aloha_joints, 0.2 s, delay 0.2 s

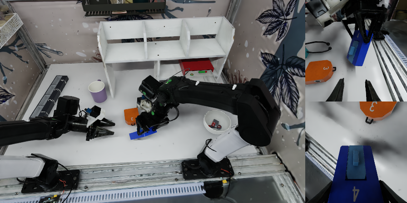R joints 47 77 53 -52 -20 20, 140 -71 106, -10 41 -91, 48 -78 -41, 70. L joints -24 67 18 6 60 39, 158 73 107, -3 -94 -35, -100 2 1, 31. Camera -227 -69 712, 65 -5 -76, -8 -100 -1
[-0.424, 1.169, 0.309, 0.107, 1.050, 0.685, 0.32, 0.821, 1.351, 0.930, -0.911, -0.354, 0.357, 0.70]

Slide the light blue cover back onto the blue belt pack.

[-0.424, 1.167, 0.307, 0.105, 1.051, 0.685, 0.32, 0.855, 1.531, 1.124, -1.122, -0.302, 0.670, 0.29]
